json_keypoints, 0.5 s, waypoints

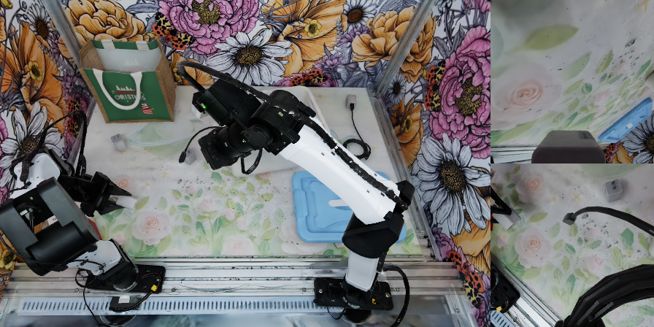R 210 79 318, 30 49 -82, 68 -71 -18, 16. L 181 334 108, 22 -60 -77, 78 -37 51, 34. Camera -162 -7 844, 55 2 -83, 6 -100 2
{"right": {"points": [174.1, 19.9, 416.5, 197.5, 91.7, 321.5, 222.1, 66.1, 315.1]}, "left": {"points": [154.1, 405.6, 200.4, 201.9, 323.8, 122.0, 160.2, 343.5, 94.4]}}

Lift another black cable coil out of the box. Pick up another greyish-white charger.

{"right": {"points": [143.4, 74.0, 373.8, 160.6, 133.8, 270.7, 172.8, 118.7, 265.9]}, "left": {"points": [154.1, 405.8, 201.0, 188.5, 330.0, 113.9, 173.0, 337.4, 103.7]}}
